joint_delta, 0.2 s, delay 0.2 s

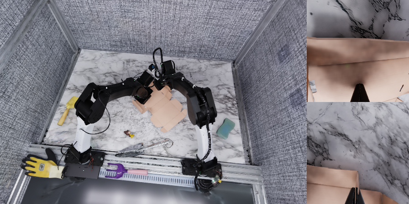R joints 25 129 95 -22 -16 -22, 481 -24 52, 38 47 -79, 79 -62 1, 2. L joints -36 123 86 -31 4 -88, 384 15 18, 26 -26 -93, 74 -57 36, 0. Camera -106 -50 915, 46 3 -89, 9 -100 2

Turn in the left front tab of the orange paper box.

R498512495475498485498 L500521488478492498500
